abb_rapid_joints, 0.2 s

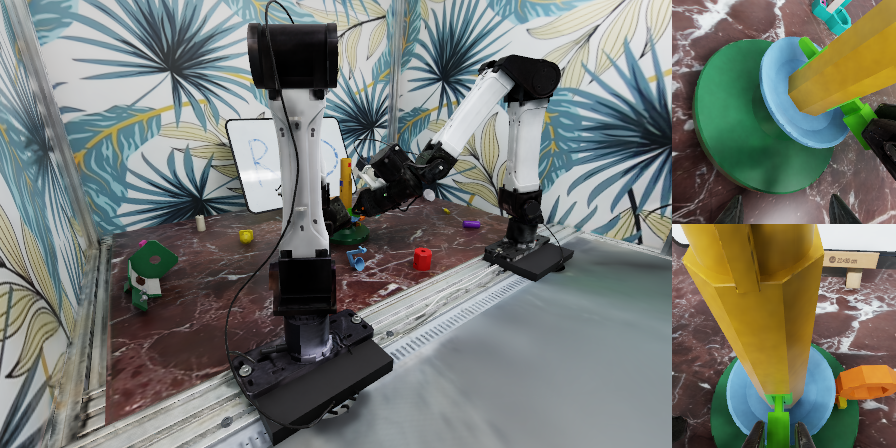R joints 59 97 42 13 41 33, 295 -22 90, 84 15 -53, 15 -99 -4, 16. L joints -32 93 29 26 22 -26, 283 49 59, 41 -71 -57, -45 -71 55, 46. Camera -301 462 349, 77 -53 -36, -57 -82 0
T_ROB_R: MoveAbsJ [59.2,97.0,42.1,13.2,40.8,32.7], vmax, fine, tool0;
T_ROB_R: g_MoveTo 16.2;
T_ROB_L: MoveAbsJ [-31.7,92.7,28.7,26.3,21.8,-25.5], vmax, fine, tool0;
T_ROB_L: g_MoveTo 45.8;

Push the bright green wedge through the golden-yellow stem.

T_ROB_R: MoveAbsJ [59.8,96.3,41.9,11.0,40.6,33.3], vmax, fine, tool0;
T_ROB_R: g_MoveTo 23.4;
T_ROB_L: g_MoveTo 45.6;
